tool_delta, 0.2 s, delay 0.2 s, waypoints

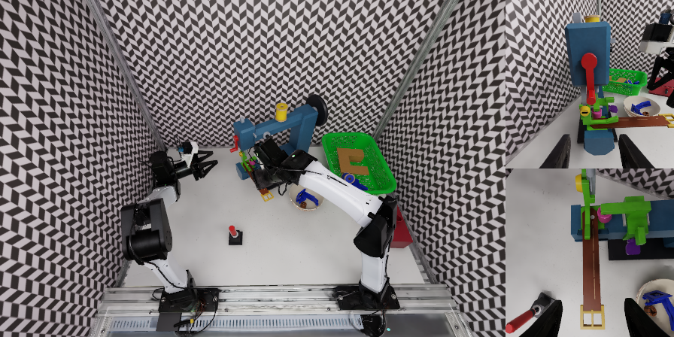R 30 646 479, -27 83 49, 89 2 46, 65. L -164 615 548, 89 -1 46, 46 5 -89, 44. Camera 884, -1 78 63, 100 2 0

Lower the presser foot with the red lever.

done
